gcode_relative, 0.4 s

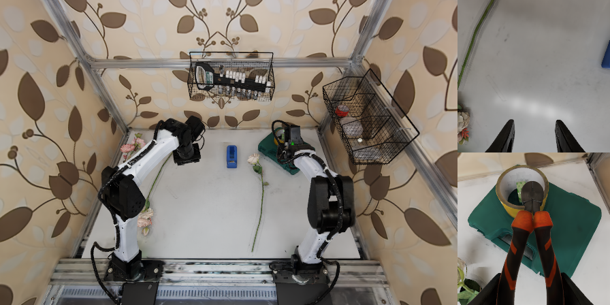R 463 -311 142, 63 -14 -76, -21 -98 1, 56. L 383 123 182, 23 8 -97, 25 -97 -2, 40. Camera -139 -61 899, 62 2 -78, 1 -100 -2

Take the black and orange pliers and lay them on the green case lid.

T1 G91 G1 X29.8 Y-43.2 Z-46.3 A-0.2 B0.2 C-6.6 S15.9
T2 G91 G1 X-0.1 Y0.1 Z1.1 A-0.1 B-0.1 C0.0 S39.9
